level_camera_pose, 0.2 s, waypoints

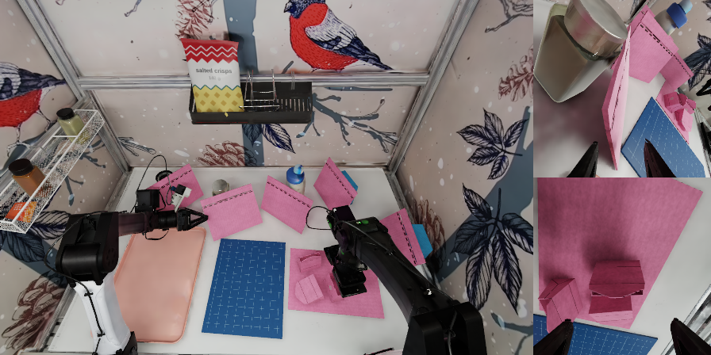R 190 761 308, -1 100 0, 21 1 -98, 90. L -235 795 537, 91 31 27, 41 -66 -63, 43. Camera 875, -1 74 67, 100 2 0
R548690327499600500521501402090 L441699384591531527541434437043

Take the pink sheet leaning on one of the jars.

R548690327499600500521501402091 L445702387590531529543434438042
